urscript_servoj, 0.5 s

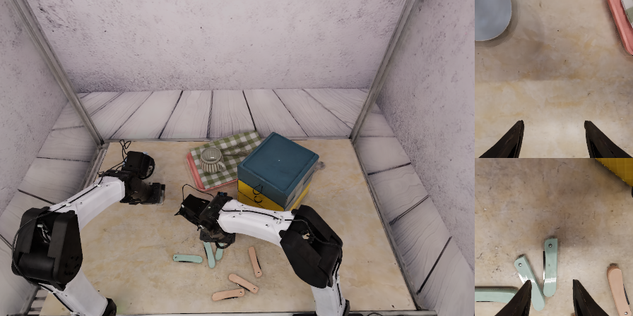R joints 58 110 83 -54 15 61, 254 -1 80, 30 -2 -95, -10 -100 0, 43. L joints -11 98 67 -37 0 -8, 388 237 91, 38 -6 -92, -5 -100 4, 61. Camera -133 -57 890, 66 0 -75, -1 -100 -1
servoj([1.0037, 1.9178, 1.4406, -0.9374, 0.2667, 1.0650]) # right
rq_move(139) # right
servoj([-0.1843, 1.7132, 1.1745, -0.6395, -0.0050, -0.1459]) # left
rq_move(90) # left

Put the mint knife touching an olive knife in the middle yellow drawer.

servoj([1.0072, 1.9504, 1.4366, -0.9151, 0.2960, 1.0796]) # right
rq_move(138) # right
servoj([-0.1954, 1.7021, 1.1708, -0.7062, -0.0017, -0.1522]) # left
rq_move(88) # left
